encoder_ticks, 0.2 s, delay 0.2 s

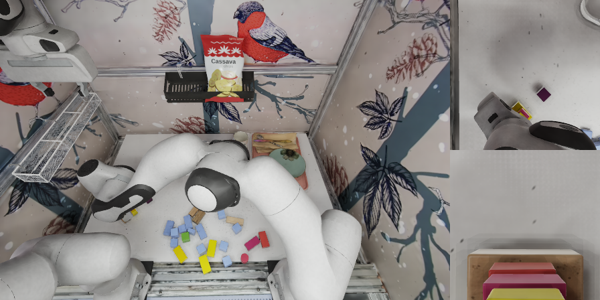R joints 51 53 24 -80 -24 129 -6, 256 374 74, 0 0 -100, 73 68 0, 24. L joints 2 -34 4 -116 2 80 52, 339 353 578, -3 0 -100, -1 -100 0, 78. Camera -120 -58 881, 65 0 -76, -1 -100 0
2633,2656,2317,1133,1771,3512,1977,24,2075,1662,2090,728,2074,2963,2634,78

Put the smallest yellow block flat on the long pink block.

2633,2656,2317,1133,1771,3513,1977,55,2075,1662,2090,728,2074,2963,2634,78
